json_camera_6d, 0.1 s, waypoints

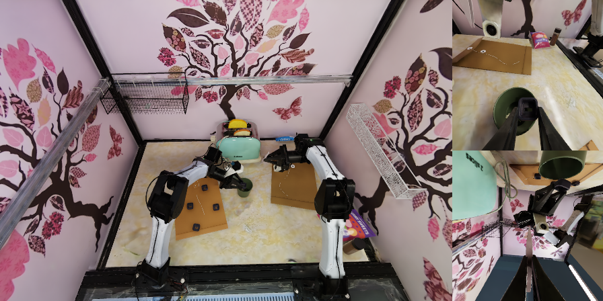R 184 37 860, -99 7 11, 0 82 -57, 9. L 65 158 912, 88 42 21, -14 66 -74, 30. Camera 907, 0 -65 -76
{"right": {"position": [0.184, 0.037, 0.860], "rotation": [0.130, 0.560, 0.818, 0.001, 0.825, -0.565], "gripper": 0.009}, "left": {"position": [0.065, 0.158, 0.912], "rotation": [0.451, -0.620, -0.642, -0.138, 0.662, -0.737], "gripper": 0.030}}

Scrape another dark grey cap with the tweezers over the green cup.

{"right": {"position": [0.204, 0.051, 0.875], "rotation": [0.192, 0.655, 0.731, -0.042, 0.750, -0.660], "gripper": 0.000}, "left": {"position": [0.068, 0.140, 0.899], "rotation": [0.410, -0.629, -0.661, -0.101, 0.689, -0.718], "gripper": 0.020}}
